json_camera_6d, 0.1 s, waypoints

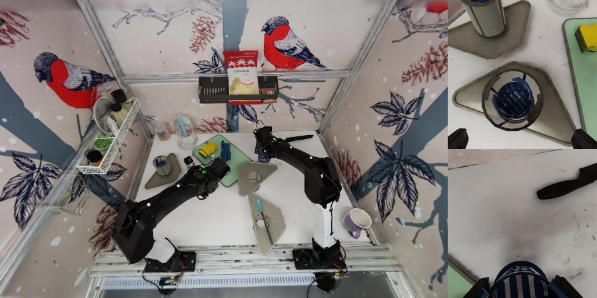R 229 -2 1001, 18 -2 98, 97 15 -17, 51. L -129 139 817, -40 5 91, 79 -48 37, 88. Camera 880, -2 -65 -76
{"right": {"position": [0.229, -0.002, 1.001], "rotation": [0.146, -0.988, -0.043, 0.973, 0.151, -0.173], "gripper": 0.051}, "left": {"position": [-0.129, 0.139, 0.817], "rotation": [-0.455, -0.876, -0.156, 0.794, -0.479, 0.374], "gripper": 0.088}}

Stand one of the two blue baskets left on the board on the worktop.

{"right": {"position": [0.327, -0.005, 0.981], "rotation": [0.365, -0.917, -0.162, 0.852, 0.399, -0.340], "gripper": 0.040}, "left": {"position": [-0.075, 0.118, 0.822], "rotation": [-0.105, -0.944, 0.312, 0.989, -0.066, 0.133], "gripper": 0.089}}
